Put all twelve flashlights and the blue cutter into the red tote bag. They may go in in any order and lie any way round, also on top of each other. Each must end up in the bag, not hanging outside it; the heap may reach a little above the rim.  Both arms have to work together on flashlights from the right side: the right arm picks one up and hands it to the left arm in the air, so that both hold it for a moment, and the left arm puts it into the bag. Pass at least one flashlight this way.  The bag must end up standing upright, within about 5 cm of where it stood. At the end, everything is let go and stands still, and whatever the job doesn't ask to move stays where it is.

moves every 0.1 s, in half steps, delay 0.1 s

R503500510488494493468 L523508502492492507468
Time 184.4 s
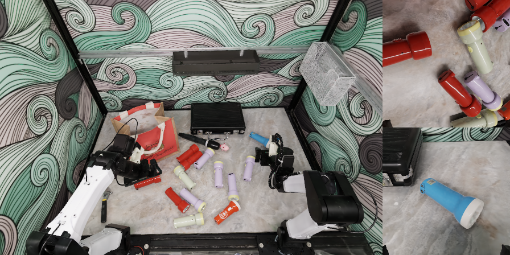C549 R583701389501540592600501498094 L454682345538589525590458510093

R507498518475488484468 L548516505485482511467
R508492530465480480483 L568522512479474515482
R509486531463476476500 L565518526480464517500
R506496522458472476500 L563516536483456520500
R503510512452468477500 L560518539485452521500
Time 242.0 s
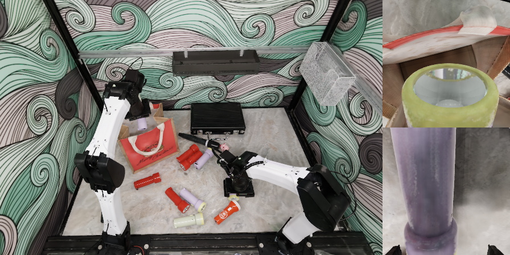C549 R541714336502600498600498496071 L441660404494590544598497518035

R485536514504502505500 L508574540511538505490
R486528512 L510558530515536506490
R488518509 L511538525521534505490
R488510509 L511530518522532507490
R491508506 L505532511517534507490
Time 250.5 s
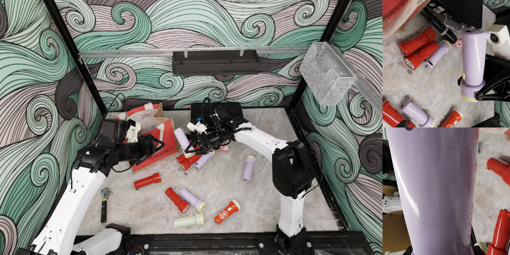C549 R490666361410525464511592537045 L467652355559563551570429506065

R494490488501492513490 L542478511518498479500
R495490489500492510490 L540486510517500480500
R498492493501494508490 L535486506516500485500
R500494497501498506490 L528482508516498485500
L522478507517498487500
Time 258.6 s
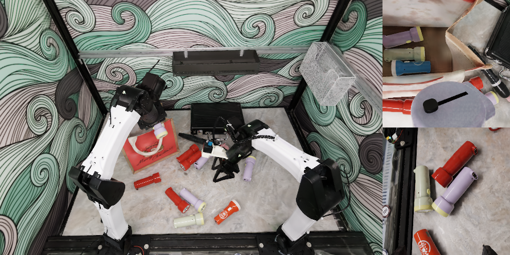C549 R516679341441576473497531595062 L459644383493588548588482545035

R545556466539470464500 L475516477488492513490
R546554467536470464500 L480514483490492510490
R548554468536470464500 L483512485493494510490
R551554468534470463500 L487510491495494506490
R551554468533468462500 L492508494496498505490
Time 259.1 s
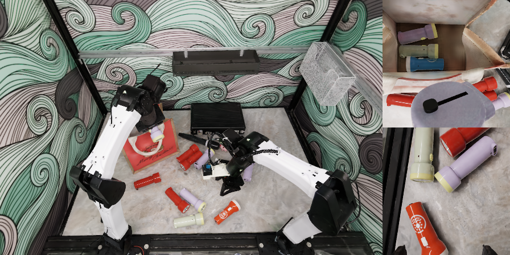C549 R521686331461590480479512597062 L456645380488589544587488548035

R550552469531468461500 L496508495
R551550471530468460500 L500508497
R545540483522478469500 L501506498
R544536488521480471500
R540534490517482473500
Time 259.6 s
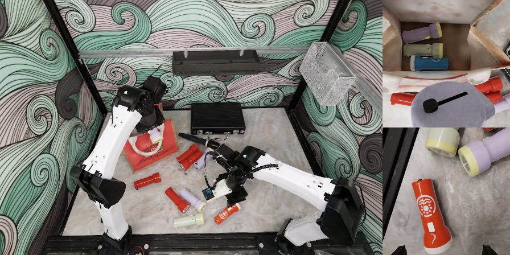C549 R526692325479597489460502592062 L455647380486589543587490549035

R539534484516482472500
R534528488512488477500
R535524493511490478500
R535522493511492478500
R534524490511490478500
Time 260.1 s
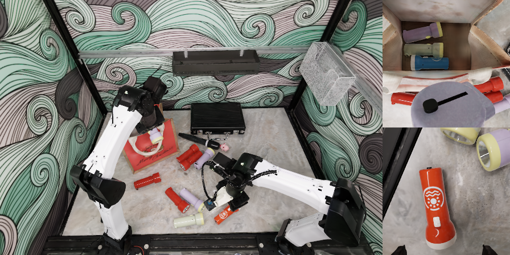C549 R528695322489599494449499586062 L455647380486589542587491549035

R537524487509490477500
R535524489508490479500
R534520490507494480500
R534518495506496482500
R531514498505500486500
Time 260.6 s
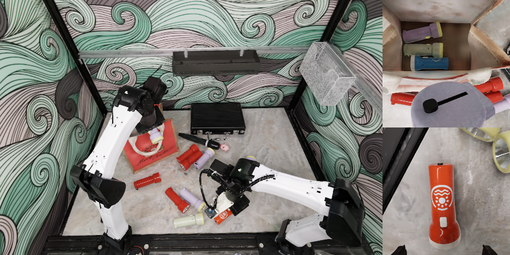C549 R529697320495600498443499582062 L455647380486589543587490549035

R530514500504502488500
R528514498502502487500
R527512497502502487500
R521510498501502488500
R517508497500502493500
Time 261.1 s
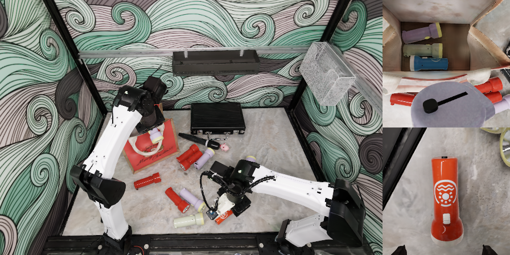C549 R532698320499600499443500582062 L456647380486589543587490549035

R511504498
R506502499
hold
hold
hold
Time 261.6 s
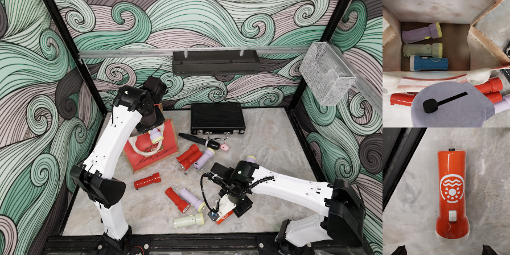C549 R533699320501600499443501582062 L456647380486589543587490549035

R495524506 L485498524500504503490
R493550512 L471498550502510507490
R491570516499498502500 L464498570503516510490
R484574518 L456510587502518514490
R480572520 L461524593500524517490
R478566516502496507500 L467528590499526519490
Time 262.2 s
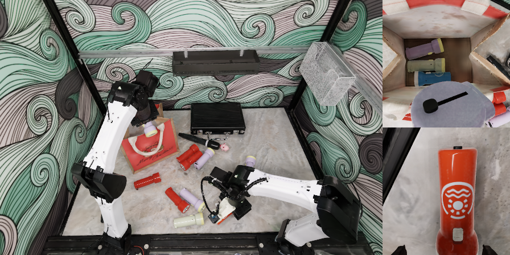C549 R534711320503600498443504582062 L447646391483587546591495542035

R481554516502498507500 L466534587500528517490
R482546514502498507500 L466542587501530518490
R483536513502498507500 L468546581501528518490
R486526509502498504500 L474568573499530519490
R488518509 L482586566496530519490
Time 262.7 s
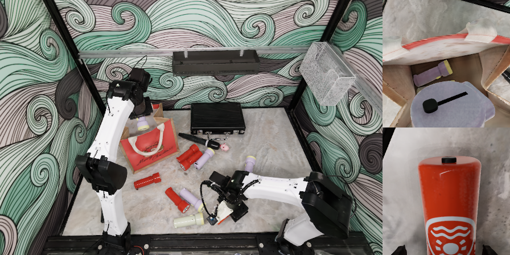C549 R533717321502600499443502582062 L441652402481585549595504529035

R490512507 L485590558496530519490
R494510505 L494578542499528514490
R495510504 L499570532502528511490
R496510502 L501564518501526508490
R496508502 L502556507500526507490
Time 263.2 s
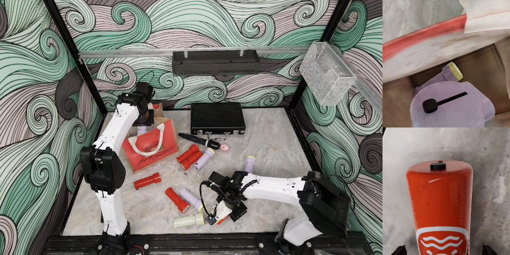C549 R532718322501600499443501582062 L439676405479589542598518510035

R499504502 L504550501496526505490
L504550495493524502490
L498558493482528501490
L490564490473530500490
L486568492466532500490
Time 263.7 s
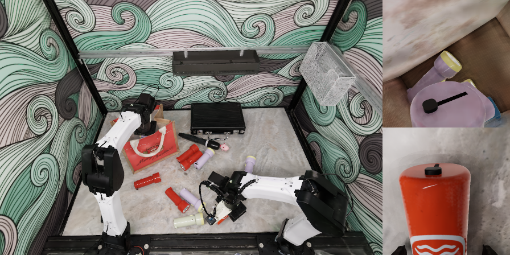C549 R532718322501600499442501582062 L439685403482591538598521495035

L487586488457532501490
L489596482452532502490
L490586480454530501490
L491564481463526500490
L490552483468520499490
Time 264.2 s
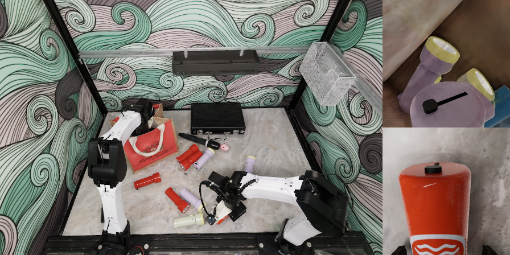C549 R532718322501600499442501582062 L436699401485597519594520474035

L493544482473516500490
L492544484476512499490
L492542484478510499490
L493540485481508499490
L492536487481506499490
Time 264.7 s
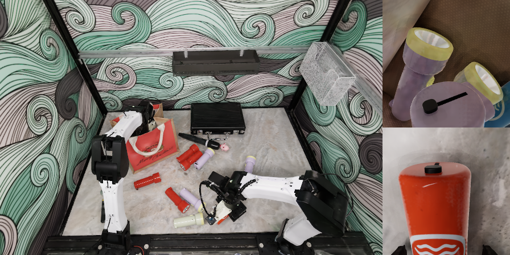C549 R532718322501600499442501582062 L435704399485598511592518464035

L493538485481506499490
L492540484480506500490
L493536485483504500490
L494532488484502498490
L494530488485500497490
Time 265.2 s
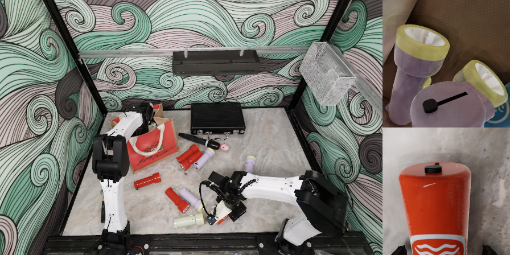C549 R532718322501600499442501582062 L435705398484598509590518460035

L495530489487500498490
L495530489487500498490
L495530489487500498490
L497528490487498498490
L499524492490498497490
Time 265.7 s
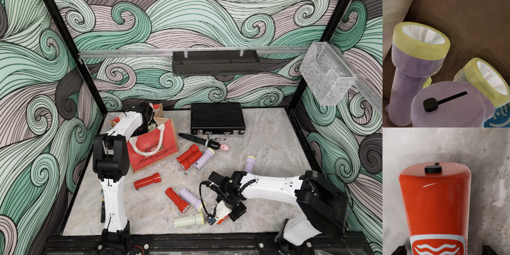C549 R532718322501600499442501582062 L434707398484599506590517459035

L503516492494500498490
L504508491
L506506492
L506506492
L505504494
L505504494
L505504494
L505504494
L505504494
L504504495
L504504495
L502504494
L504504495
L504504495
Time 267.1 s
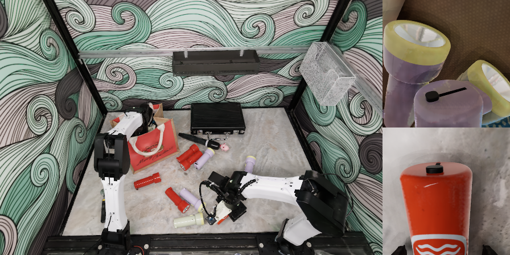C549 R532718322501600499442501582062 L434709398484599504590516459035

L502504494
L502502494
L502502494
R500500500500500500460 L502502494498500499517
R498500499500500500460 L502502494498500499517
R500500500500500500475 L502502497500500500514
R500500500500500500480 L498494506
R500500500500498500480 L497490508
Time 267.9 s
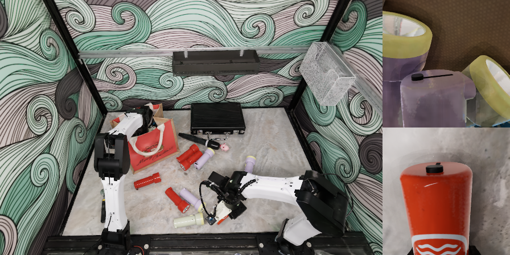C549 R532718322501600499442501582039 L435710396486599501590513459051

R500500500502498501480 L497490508
R500464500 L503458517516490502500
R500428500 L509426529528480498500
R485388511496512512490 L512402534541472498500
R465360527492524524490 L514380538552468496500
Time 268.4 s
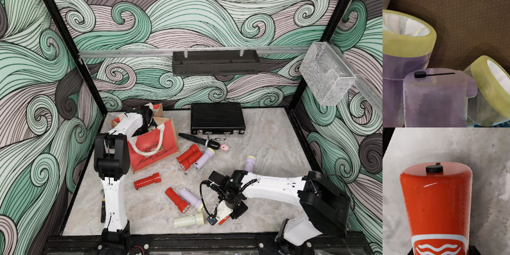C549 R532712322501600498443502582039 L435708397486599504593514466051

R460378530486534529490 L517372537560468497500
R466406522479536529490 L514382532558466498500
R468434514474536528490 L510392534557464500500
R461444516473538530490 L509392541557462500500
R454454519476534529490 L502384544551464498500
